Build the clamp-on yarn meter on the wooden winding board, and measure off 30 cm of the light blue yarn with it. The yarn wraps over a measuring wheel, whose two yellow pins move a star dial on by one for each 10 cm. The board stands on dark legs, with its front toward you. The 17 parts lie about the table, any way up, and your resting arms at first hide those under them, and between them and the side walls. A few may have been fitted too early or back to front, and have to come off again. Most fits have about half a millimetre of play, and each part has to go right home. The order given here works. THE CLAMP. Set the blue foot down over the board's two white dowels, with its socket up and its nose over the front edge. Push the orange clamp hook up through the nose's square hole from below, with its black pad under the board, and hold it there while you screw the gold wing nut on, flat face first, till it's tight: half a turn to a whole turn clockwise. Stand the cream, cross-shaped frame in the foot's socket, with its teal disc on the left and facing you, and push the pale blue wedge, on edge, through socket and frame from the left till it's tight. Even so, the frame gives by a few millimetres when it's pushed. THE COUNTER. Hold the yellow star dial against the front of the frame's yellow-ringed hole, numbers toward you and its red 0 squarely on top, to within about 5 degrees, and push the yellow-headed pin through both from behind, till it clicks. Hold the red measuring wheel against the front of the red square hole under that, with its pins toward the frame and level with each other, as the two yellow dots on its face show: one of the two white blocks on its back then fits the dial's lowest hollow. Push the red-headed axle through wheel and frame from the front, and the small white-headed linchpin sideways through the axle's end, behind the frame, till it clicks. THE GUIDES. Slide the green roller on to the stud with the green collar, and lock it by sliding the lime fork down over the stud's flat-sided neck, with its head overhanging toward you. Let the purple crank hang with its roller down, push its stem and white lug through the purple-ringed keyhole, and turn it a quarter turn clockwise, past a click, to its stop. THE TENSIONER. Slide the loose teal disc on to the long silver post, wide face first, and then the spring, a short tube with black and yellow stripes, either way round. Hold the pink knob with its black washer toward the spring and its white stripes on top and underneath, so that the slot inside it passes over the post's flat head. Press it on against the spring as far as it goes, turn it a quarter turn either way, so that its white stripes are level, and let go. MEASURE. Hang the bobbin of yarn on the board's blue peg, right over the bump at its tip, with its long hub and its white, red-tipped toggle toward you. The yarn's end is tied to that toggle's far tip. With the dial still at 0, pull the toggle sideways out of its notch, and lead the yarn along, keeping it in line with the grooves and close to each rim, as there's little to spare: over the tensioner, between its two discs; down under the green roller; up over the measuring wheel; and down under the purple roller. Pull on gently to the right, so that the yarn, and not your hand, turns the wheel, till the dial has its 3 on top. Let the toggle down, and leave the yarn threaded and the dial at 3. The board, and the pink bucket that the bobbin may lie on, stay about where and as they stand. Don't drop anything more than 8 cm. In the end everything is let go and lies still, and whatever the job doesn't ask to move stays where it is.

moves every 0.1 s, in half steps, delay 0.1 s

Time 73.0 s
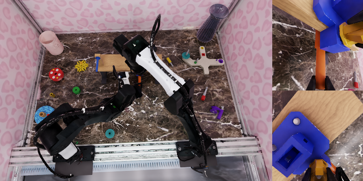C569 R502684350516597521570503429024 L502700336548549573572431499013

R498502503
hold
hold
hold
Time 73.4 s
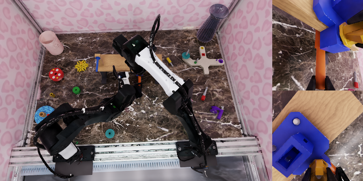C569 R502684350517596520570503429024 L502700336548549573572431499013

R499502502500498500516
R499502502500498500516
R500502500500498500512
R506496494
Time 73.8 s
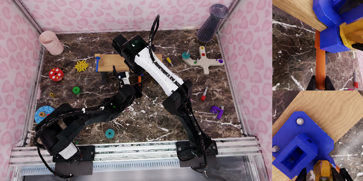C569 R500685351516596521570504429038 L502700336548549573572431499013

R506494494
R506494494
R506470494503500502500
R508446495506500506500
R508438495507490507537
R508432495510478506537
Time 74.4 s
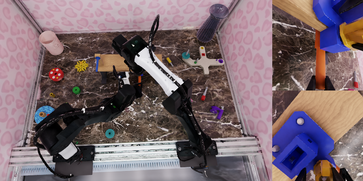C569 R501683350516596521571504430056 L502700336547549573572431499013

R505444499509462505519
R500450512512454507500
R498460511509446505500
R497468512507444504500
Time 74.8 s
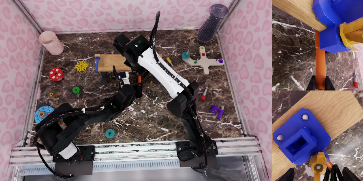C569 R501679349512596525584504445075 L502700336548548573572431499013

R495470511507442504500
R495468511506440506500
R495466511506440506500
R497462512506440506500
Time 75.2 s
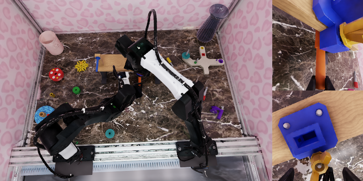C569 R501680348506597525596501472075 L502700336548548573572431499013

R495464511506440506500
R495466509506440506500
R496466507506440506500
R496466507506440506500
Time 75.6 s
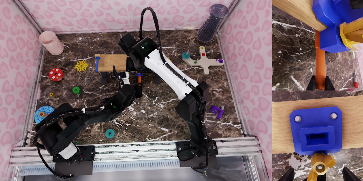C569 R501680348500597525600500500075 L502700336548548573572431499013

R496464507506440506500
R496464507505438508500
R495464504505438508500
R495466504504438505500
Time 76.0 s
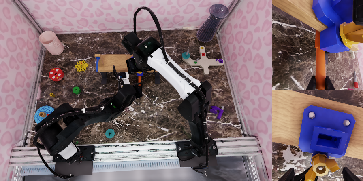C569 R501680349493597522596500529075 L502700336548548573572431499013

R496464502506438506500
R495464501506438506500
R495464501503438507500
R496464502503440507500
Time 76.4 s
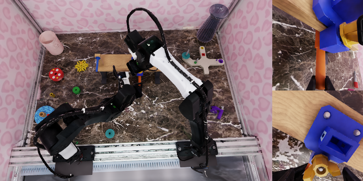C569 R501680348489598519583499556075 L502700336548548573572431499013

R496464502505456508500
R496474502503472507500
R497480501500486507500
R497480501500494507500
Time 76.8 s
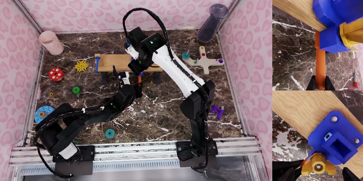C569 R501679349486597517572498569075 L502700336548548573572431499013

R496478502500496507500
R495478504502498508500
R497482505502500508500
R497490501
